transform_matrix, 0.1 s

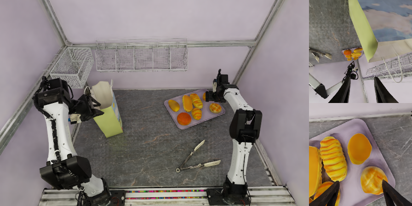R 556 -346 102, 49 -5 -87, -8 -100 1, 78. L 320 313 312, 46 -50 -74, 87 43 25, 44. Camera -121 57 881, 64 -1 -77, -2 -100 0
right matrix: 0.867 -0.085 0.490 0.556 -0.071 -0.996 -0.047 -0.346 0.493 0.006 -0.870 0.102; gripper: 0.078
left matrix: -0.189 0.870 0.456 0.320 0.755 0.426 -0.499 0.313 -0.628 0.250 -0.737 0.312; gripper: 0.044

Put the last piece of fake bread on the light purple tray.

right matrix: 0.850 -0.085 0.519 0.535 -0.071 -0.996 -0.047 -0.344 0.521 0.003 -0.853 0.121
left matrix: -0.152 0.845 0.512 0.310 0.785 0.418 -0.457 0.319 -0.600 0.333 -0.727 0.315
